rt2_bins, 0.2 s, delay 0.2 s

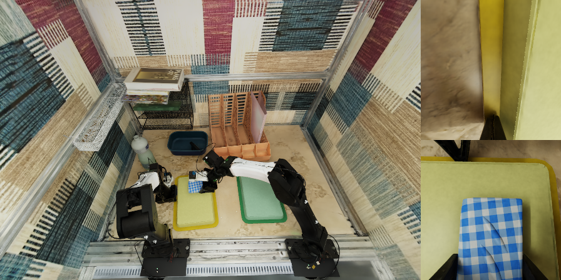R 270 167 45, -6 60 -79, 99 11 1, 59. L 209 302 17, 4 -28 -96, 9 -95 29, 0. Camera -160 91 882, 66 3 -75, 1 -100 -3

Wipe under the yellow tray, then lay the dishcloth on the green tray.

0 127 114 133 129 126 123 204 128 128 128 128 128 128 255
